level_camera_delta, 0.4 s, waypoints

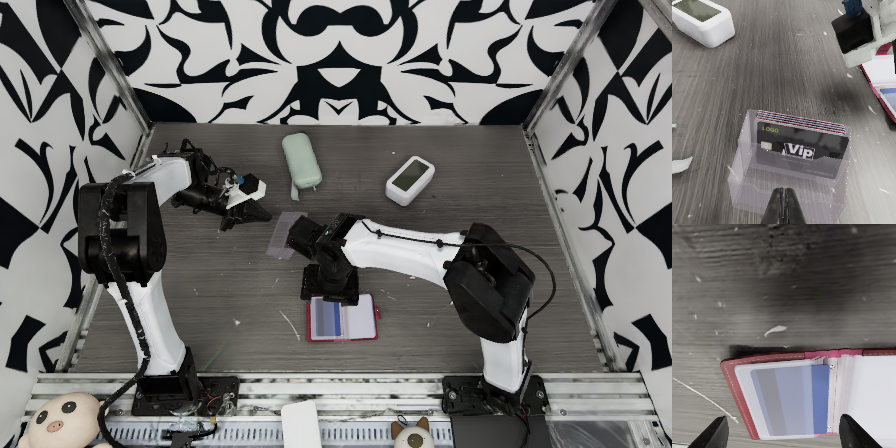R -13 789 280, -12 99 -11, 99 12 -5, 66. L -155 740 459, 86 51 -3, -3 -1 -100, 0. Camera 839, 1 86 51, 100 -1 0

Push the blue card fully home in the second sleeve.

R499511476512490502505 L500500500500500500500
